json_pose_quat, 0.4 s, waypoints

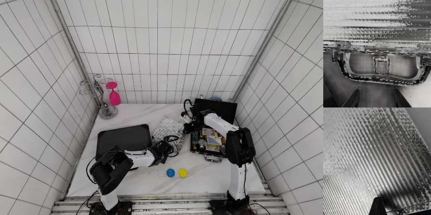R 417 -109 80, 12 42 -90, 48 -82 -32, 0. L 296 56 17, 53 -13 -84, -42 -90 -14, 45. Camera -100 76 877, 68 -3 -73, -2 -100 2
{"right": {"position": [0.417, -0.109, 0.080], "rotation": [0.196, -0.947, -0.229, -0.108], "gripper": 0.000}, "left": {"position": [0.296, 0.056, 0.017], "rotation": [0.003, -0.931, 0.229, -0.286], "gripper": 0.045}}

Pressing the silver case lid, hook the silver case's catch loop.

{"right": {"position": [0.401, -0.118, 0.056], "rotation": [0.180, -0.956, -0.222, -0.063]}, "left": {"position": [0.309, 0.043, 0.040], "rotation": [-0.027, -0.910, 0.210, -0.357]}}
